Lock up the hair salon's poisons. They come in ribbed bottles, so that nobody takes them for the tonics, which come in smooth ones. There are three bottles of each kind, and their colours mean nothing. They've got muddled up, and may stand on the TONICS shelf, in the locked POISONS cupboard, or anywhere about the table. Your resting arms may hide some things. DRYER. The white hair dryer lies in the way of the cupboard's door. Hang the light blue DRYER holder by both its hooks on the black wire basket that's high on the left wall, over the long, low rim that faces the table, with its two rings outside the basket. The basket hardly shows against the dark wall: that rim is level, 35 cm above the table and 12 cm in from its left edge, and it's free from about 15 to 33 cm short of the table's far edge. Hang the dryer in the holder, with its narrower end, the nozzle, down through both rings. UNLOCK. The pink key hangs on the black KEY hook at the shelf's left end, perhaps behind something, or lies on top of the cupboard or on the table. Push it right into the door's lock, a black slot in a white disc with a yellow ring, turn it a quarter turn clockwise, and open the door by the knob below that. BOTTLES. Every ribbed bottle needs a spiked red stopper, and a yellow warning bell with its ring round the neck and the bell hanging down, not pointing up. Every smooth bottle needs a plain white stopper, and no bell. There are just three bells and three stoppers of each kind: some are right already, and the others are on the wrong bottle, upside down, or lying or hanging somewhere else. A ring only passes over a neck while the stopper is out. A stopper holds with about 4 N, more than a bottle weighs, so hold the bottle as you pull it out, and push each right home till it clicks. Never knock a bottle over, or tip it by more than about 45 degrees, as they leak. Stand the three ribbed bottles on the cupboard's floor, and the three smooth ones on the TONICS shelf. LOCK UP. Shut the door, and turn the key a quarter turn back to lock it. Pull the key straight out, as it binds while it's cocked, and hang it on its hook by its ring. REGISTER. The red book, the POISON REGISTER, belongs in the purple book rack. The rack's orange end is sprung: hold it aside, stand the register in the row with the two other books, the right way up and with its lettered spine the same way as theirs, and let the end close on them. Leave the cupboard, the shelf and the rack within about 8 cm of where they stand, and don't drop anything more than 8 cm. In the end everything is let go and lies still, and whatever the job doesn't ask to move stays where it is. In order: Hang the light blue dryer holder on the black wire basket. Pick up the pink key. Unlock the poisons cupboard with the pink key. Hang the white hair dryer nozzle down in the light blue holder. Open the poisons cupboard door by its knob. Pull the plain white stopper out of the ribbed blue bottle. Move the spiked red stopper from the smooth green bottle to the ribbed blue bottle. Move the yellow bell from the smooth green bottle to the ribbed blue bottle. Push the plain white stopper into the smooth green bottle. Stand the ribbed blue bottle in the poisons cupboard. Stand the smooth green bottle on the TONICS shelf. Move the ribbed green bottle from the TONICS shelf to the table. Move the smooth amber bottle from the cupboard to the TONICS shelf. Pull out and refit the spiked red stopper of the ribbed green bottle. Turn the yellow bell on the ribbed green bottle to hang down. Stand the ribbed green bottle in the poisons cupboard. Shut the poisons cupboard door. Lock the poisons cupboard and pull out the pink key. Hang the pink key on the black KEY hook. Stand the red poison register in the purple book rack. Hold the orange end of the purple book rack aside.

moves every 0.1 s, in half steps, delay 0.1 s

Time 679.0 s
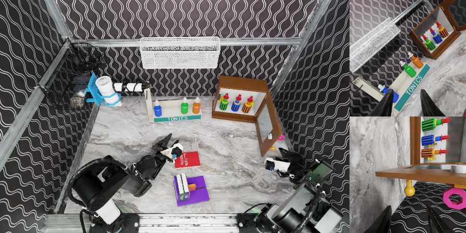C552 R624699350489542590508410543051 L502680359551492586567566466041

R499508512
R494512527500500498500
R498514522
R504516522
R508516521498506496500
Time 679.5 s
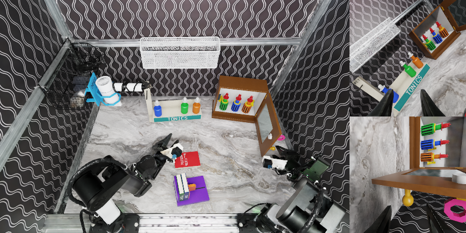C552 R622699354486541590507410542051 L502680359551492586567566466041

R504518524498506496500
R507516513498506496500
R511512511498508496500
R511514511498508496500
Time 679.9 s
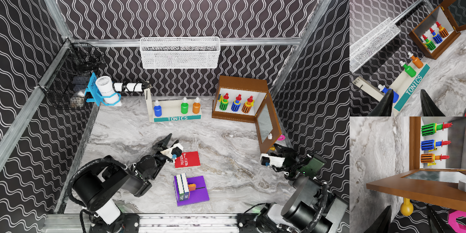C552 R621700357486541590505409542051 L502680359551492586567566466041

R507518513498506498500
R507518513498506496500
R507514513498506496500
R507510509498506496500
